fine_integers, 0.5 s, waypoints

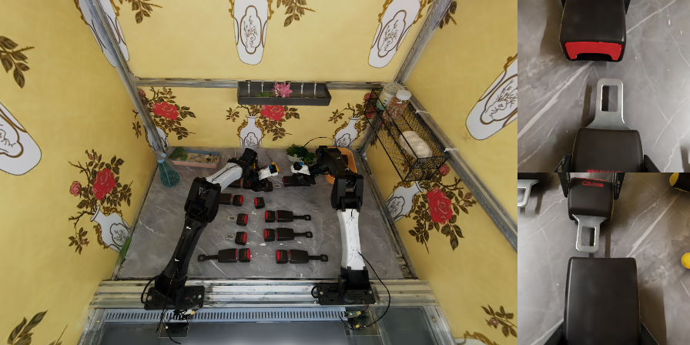R 506 -187 29, -3 76 -65, 100 8 5, 48. L 480 -42 30, 7 -66 -75, -99 -12 1, 49. Camera -137 26 899, 63 -3 -78, -3 -100 1
50586,-18714,2925,-16176,-17998,-8004,4768,48020,-4181,3029,19177,-17010,7191,4891

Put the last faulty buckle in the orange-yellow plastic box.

50293,-18701,1963,-16095,-17826,-7795,3029,48860,-4564,3322,19194,-16981,7663,3010
